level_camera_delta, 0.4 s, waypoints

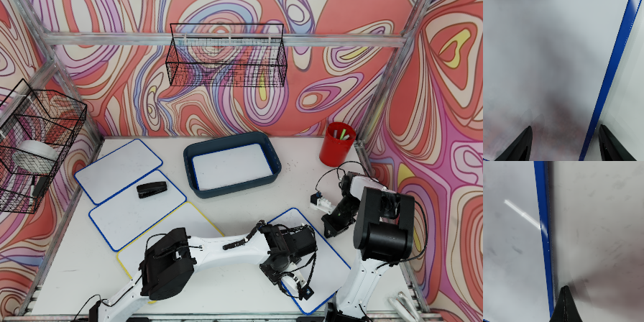R 285 870 419, -24 96 -15, 80 29 52, 0. L 119 863 305, 18 97 15, -76 24 -61, 63. Camera 883, 0 76 65, 100 0 0

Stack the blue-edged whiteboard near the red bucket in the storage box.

R487504484492500505500 L519497509503500493501
